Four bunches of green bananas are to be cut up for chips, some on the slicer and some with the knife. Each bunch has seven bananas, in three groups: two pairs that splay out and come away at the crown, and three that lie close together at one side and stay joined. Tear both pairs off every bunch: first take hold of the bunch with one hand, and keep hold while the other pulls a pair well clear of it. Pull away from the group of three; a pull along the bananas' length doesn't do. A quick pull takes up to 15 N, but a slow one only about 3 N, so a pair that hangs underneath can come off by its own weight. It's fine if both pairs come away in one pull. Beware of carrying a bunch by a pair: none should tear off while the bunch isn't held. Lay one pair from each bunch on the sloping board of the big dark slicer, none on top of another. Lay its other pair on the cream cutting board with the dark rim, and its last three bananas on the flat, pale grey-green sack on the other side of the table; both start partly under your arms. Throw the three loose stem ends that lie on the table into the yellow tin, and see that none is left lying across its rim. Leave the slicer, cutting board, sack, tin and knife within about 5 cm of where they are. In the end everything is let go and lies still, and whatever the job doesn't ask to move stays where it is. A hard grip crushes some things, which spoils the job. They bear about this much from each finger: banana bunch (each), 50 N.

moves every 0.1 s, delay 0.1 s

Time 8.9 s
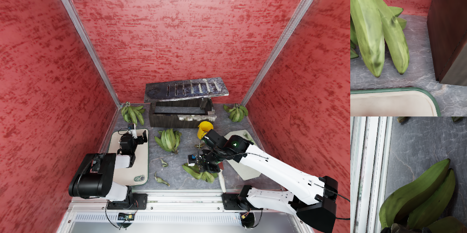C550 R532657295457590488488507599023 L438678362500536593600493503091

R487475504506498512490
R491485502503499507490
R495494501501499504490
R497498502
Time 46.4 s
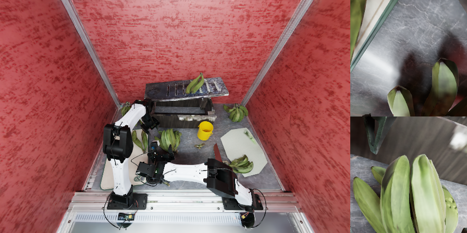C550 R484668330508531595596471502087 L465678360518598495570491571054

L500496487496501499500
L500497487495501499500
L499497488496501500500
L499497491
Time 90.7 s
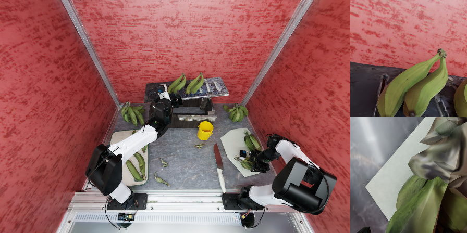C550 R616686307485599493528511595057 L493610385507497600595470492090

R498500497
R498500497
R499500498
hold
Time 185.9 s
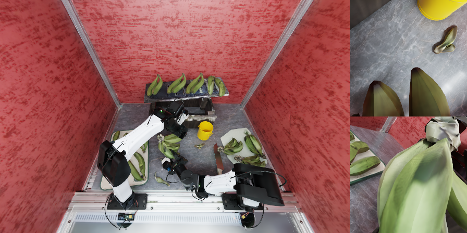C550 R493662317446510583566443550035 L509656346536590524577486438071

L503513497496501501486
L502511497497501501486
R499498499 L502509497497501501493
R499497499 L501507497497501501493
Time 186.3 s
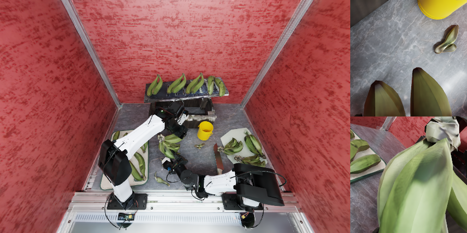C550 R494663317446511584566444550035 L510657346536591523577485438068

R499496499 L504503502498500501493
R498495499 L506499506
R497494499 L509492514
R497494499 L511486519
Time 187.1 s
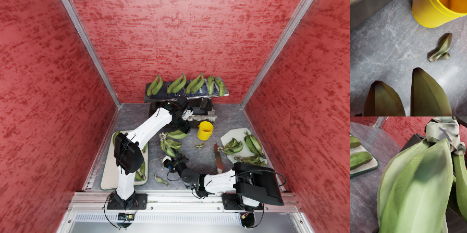C550 R495662319449510586566441546035 L516656352535592516576482438068

R503511503496502500490 L498474514505499500490
R509519508495505497490 L493471507506499499490
R510520509495505496490 L492472504506499499490
R509520507495505495490 L493474505507499499490
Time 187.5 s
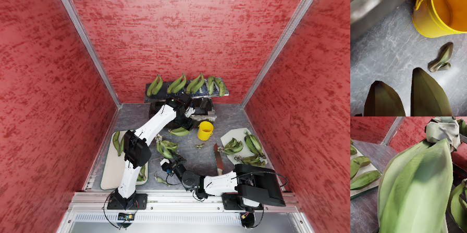C550 R491657315442504582566444550035 L519657357534593514576482438068

R507519504496504495490 L494473506507499498490
R505515502497502496490 L494473508508499498490
R503511501499501497490 L495475507507499498490
R502508500 L495480505506499498490
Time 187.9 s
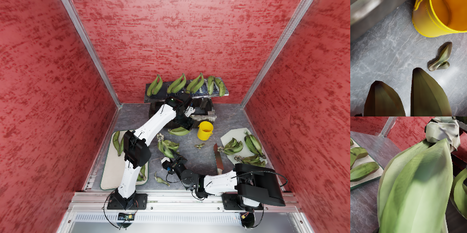C550 R492660317445508583567444549035 L519655357534593515576482438068

R502507500 L495486503505500499490
R501506500 L495488501504500499490
R501503500 L497490500503500499490
L499494499
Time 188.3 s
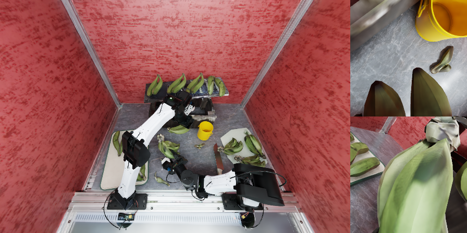C550 R493662317446510583566443549035 L518651358535592519577484438068

R500498500
R500497500 L501505500
R500497500 L501506501
R500497500 L502504501
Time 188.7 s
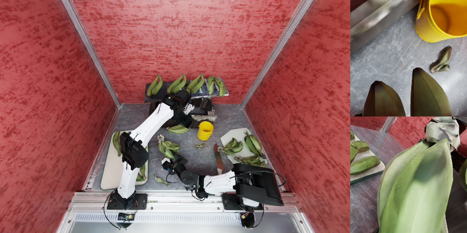C550 R493663317446510583565443549035 L518650358535591520576484437068

R500498500 L502503502
R500498500 L502503501
R500498500 L502503501
L501503501
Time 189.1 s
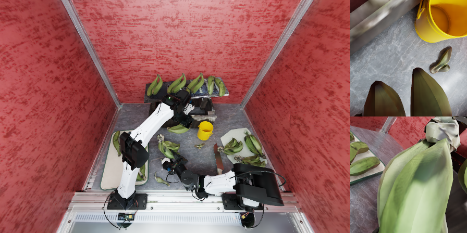C550 R493662317446509583566443549035 L518650358535591520576484437068

L501503501
L501503500
R512495495499498498490 L501503500
R525491490498497495490 L501503500
R537486486497496493490 L501503500
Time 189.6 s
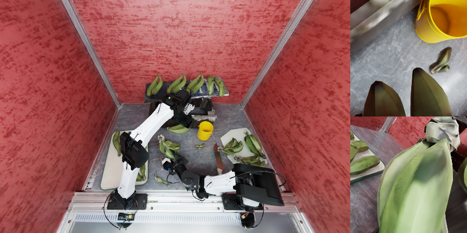C550 R495663316446511583565442549035 L518650358536591521576484437068

R539480485497494493490 L501503500
R535484485497493493490 L501503500
R536496487496493489490 L501503500
R537505489495493485490 L501503500
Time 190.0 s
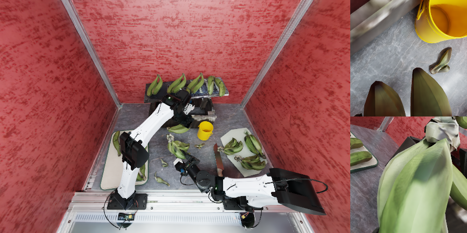C550 R509654313443511582563442552035 L518650358536591521576484437068

R536509491495494484490 L501503500
R538509493495494484490 L490504498499498501490
R539510495494493484490 L479504495500497501490
R533513496494494484490 L475502494500496501490
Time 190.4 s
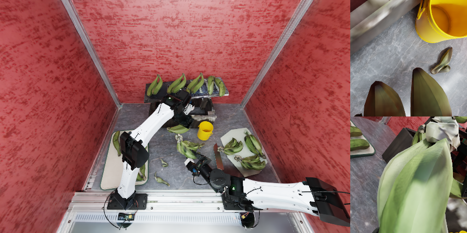C550 R522650312442517580557439555035 L517652358534592519577484438068

R532515496493494484490 L466488492503495500490
R530517494492493483490 L462474492507494498490
R534515495491493483490 L456473488508494498490
R523510494493494487490 L467476491507496498490
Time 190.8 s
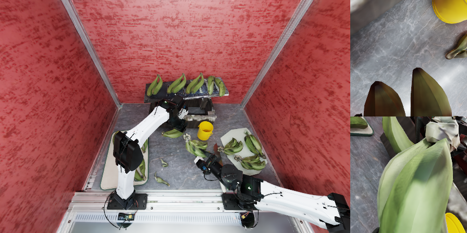C550 R534651314444526579550435557035 L507658354530594517581485443068

R522505495492494488490 L468482491506497499490
R524500496492494488490 L467489491506497500490
R531494498492495489490 L459495485504496501490
R526490497494496492490 L464491488504496500490
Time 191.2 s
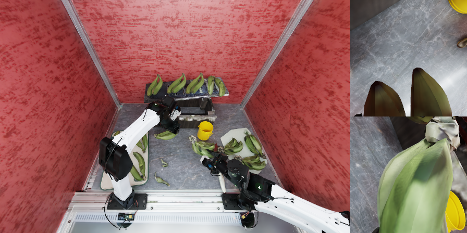C550 R543656315448538576542434562035 L499656351529594520583486445068

R520492496494494491490 L465487489506496500490
R518496498492493490490 L465489488507497500490
R520496501491493490490 L459494483505497501490
R516493500494494493490 L466493486504497501490
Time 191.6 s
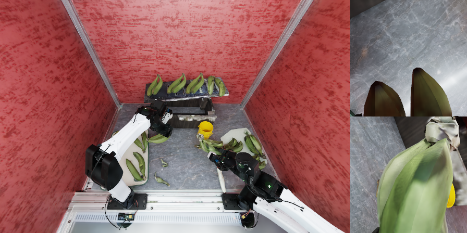C550 R554655317454547576538434564035 L487658347527594522585487450068

R513492502494492494490 L466493487505497501490
R513493504493491494490 L466495486505498501490
R517491509493492494490 L460499481504497502490
R511489507495492496490 L467496485504497501490
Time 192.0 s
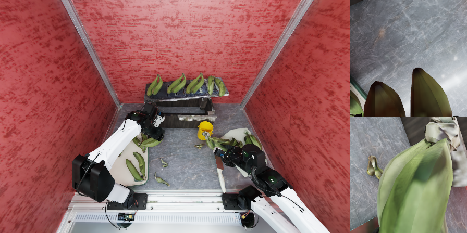C550 R565655323464557574535435567035 L474660342524594524588489454068

R510489507495490497490 L468497485504498501490
R513490508494490497490 L467499484504498501490
R519488514494491497490 L461502480504497502490
R513489510496491498490 L470499483503498502490
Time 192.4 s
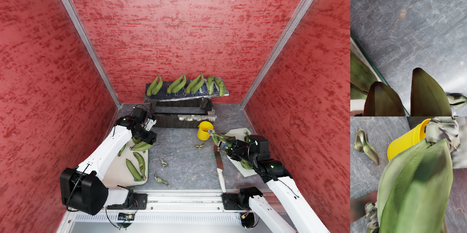C550 R575656329470565569532438572035 L462662337521594527591491459068

R510491509495489499490 L472499483504499501490
R511494509494489499490 L469501482504499501490
R516495513492489499490 L462506477503497502490
R513494509494491500490 L470503481502498502490
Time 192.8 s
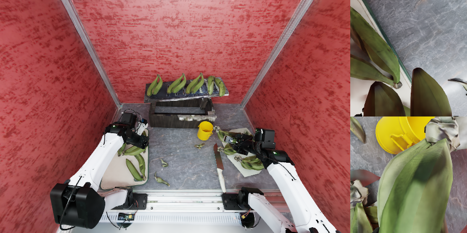C550 R585656336475571566527440575035 L451664332518594530593494464068

R511495509494490500490 L474502481503500502490
R510497510493489501490 L473504480502499502490
R515500514492490502490 L467508475502498502490
R510500510493491503490 L473505480502499502490
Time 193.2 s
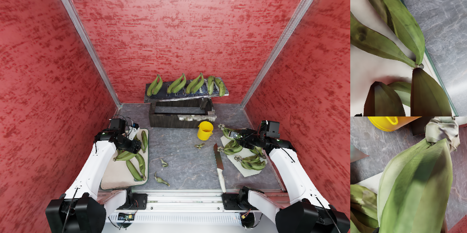C550 R595657343479576561522443579035 L441666327514594532595497469068

R508502510492491503490 L475505480502500502490
R507503512492491503490 L475506479503500502490
R511505518491491503490 L471509476503499502490
R507504512492493504490 L476507480503499502490
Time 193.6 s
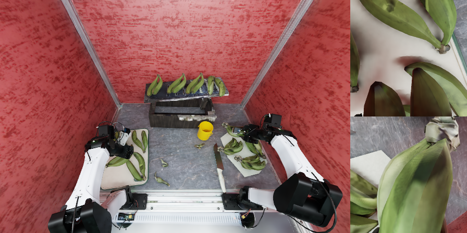C550 R604660350481581556517447583035 L430669320509594533597499475068

R506507512491493503490 L477507482503500502490
R505510513489493502490 L476509482504500502490
R509514518488494501490 L472511479504499502490
R506513512489495502490 L479508483504500503490
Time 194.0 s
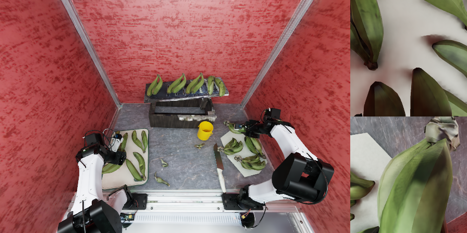C550 R611663359482584551511451586035 L420673314505594535598501482068

R501522503489496503490 L483513487504502503490
R497526497490496504490 L486518489505502503490
R495529498490496504490 L486521489504501502490
R493521497493497505490 L491512494504501502490
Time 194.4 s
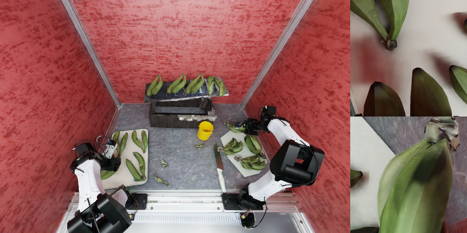C550 R615671364485588545508456590035 L412680307502594535599503486068

R491518495494498505490 L496510501505503502490
R488515493496498506490 L500511505505504501490
R486519490495498507490 L502515503503503500490
R485522487493498508490 L502513502502502499490
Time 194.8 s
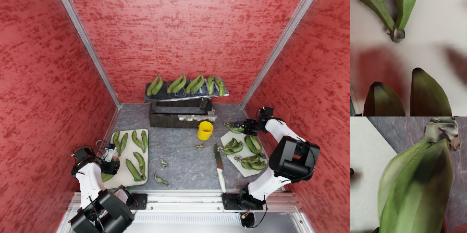C550 R617675367487588545506456589035 L410684306500593537599506486068

R484520487493498508490 L501510503
R485517488493498508490 L501508503
R485515488494498508490 L501507502
R485516488494498508490 L502508502
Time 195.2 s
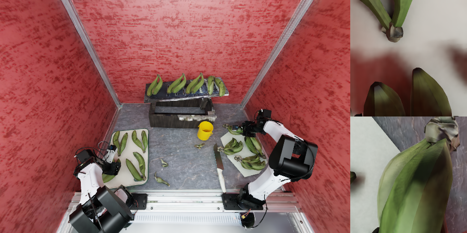C550 R617680366487588545506456589035 L410689306500593537599506485068

R484517487493498508490 L503508501
R484516487493498508490 L503507501
R484513487493497508490 L503504501
R484510487493497508490 L503501502
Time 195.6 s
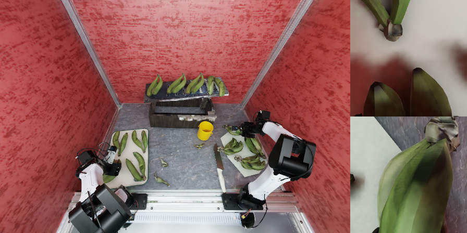C550 R617682367487588545506456589035 L410691306500593537599506485068

R484508487493498508518 L503500501502501499522
R484508486493498508518 L504500501502501498522
R483508485492498508513 L505500500501501498516
R482510482491498509500 L506501498
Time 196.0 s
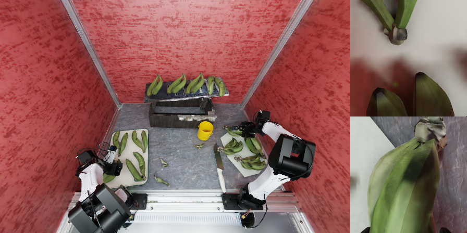C550 R618682368487587547505453588052 L409691307499592539599508485088

R482510482491498509500 L506501497
R485510482491498508500 L506501497
R487510482491499507500 L505502496
R490509484492500505500 L504502496
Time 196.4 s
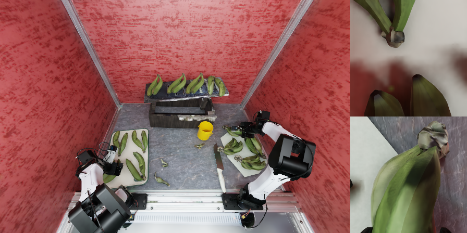C550 R616683367484587546506455589052 L410691308500592540599507484089

R494508487493500504500 L503501497
R496507490494500502500
R499506493496501501500
R500505495497501500500
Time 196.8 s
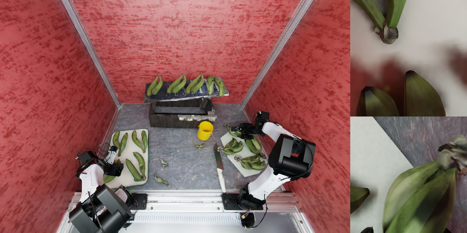C550 R614683364480589542507459591052 L411691307501592539599506484089

R501504497
R501504497
R501504497
R501504498
R501503498
R501503498
R501503498
R501502498
R501502498
R501502498
R500502498
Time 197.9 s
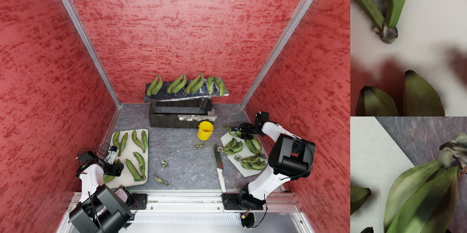C550 R614684364480589541508459591052 L411691307501592539599505484089

R500501498
hold
R502487494 L499487495
R505474490 L499475490
R501455483498499499500 L501456485500498500500
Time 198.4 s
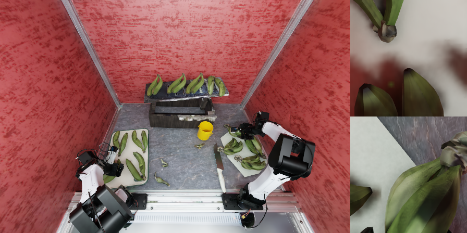C550 R614684364480589541508460591052 L411691306501592538599505484089

R498437477499497497500 L505444482499498500500
R484441479499495493500 L517458485496496497500
R471454481499493491500 L527479488493494494500
R462472484497493489500 L532497490490491491500
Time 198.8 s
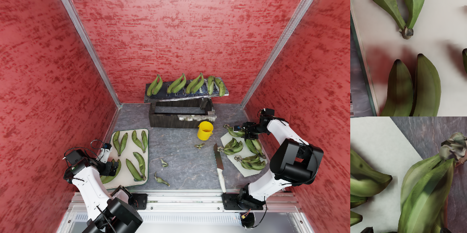C550 R612673357482592534506467594052 L411674303496591541599510488089

R469482491498494491500 L523501492491490493500
R473486490499497492500 L517499494492487495500
R473488490500499492500 L516498496493486497500
R467487489500498491500 L518497498494486498500
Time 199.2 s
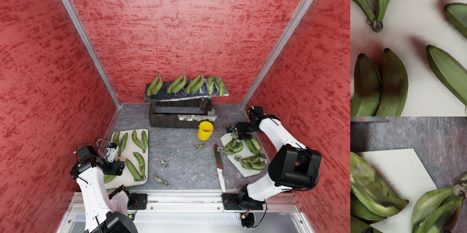C550 R600671352487596525495474597052 L420675302501594533600502492089

R472485495502498492500 L512497498495486499500
R473486495503499493500 L510497497496485499500
R472489494502500493500 L512497498495485499500
R466490491502499492500 L516497499495486499500
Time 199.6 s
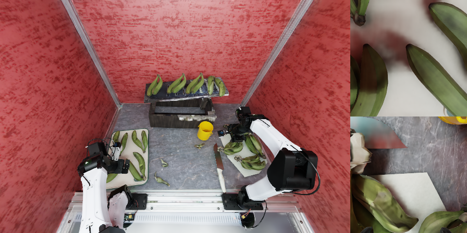C550 R589672347494598519488481597052 L426675302501596529600499500089

R471488495503499494500 L512497499496487499500
R472489495503500494500 L510496499497485499493
R472490496503500494500 L511496499497485500493
R465492495502499493500 L516496500496486500494
